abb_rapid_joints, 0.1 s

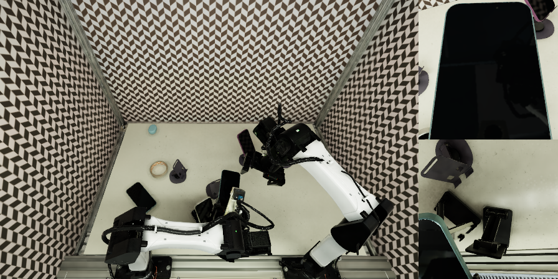R joints 34 94 106 -90 -11 53, 241 -98 264, 5 27 -96, -29 -92 -27, 93. L joints -87 95 74 -62 -62 -68, 169 0 204, 88 -1 -48, -12 -97 -21, 71. Camera -112 63 905, 63 0 -78, 0 -100 0
T_ROB_R: MoveAbsJ [34.2,94.0,105.8,-90.4,-10.6,52.5], vmax, fine, tool0;
T_ROB_R: g_MoveTo 93.4;
T_ROB_L: MoveAbsJ [-86.9,95.5,73.7,-61.6,-62.1,-68.5], vmax, fine, tool0;
T_ROB_L: g_MoveTo 71.3;

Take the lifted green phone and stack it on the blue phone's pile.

T_ROB_R: MoveAbsJ [34.5,93.3,105.6,-90.5,-10.5,52.7], vmax, fine, tool0;
T_ROB_R: g_MoveTo 94.0;
T_ROB_L: MoveAbsJ [-85.3,87.6,72.7,-84.2,-57.8,-85.9], vmax, fine, tool0;
T_ROB_L: g_MoveTo 56.5;
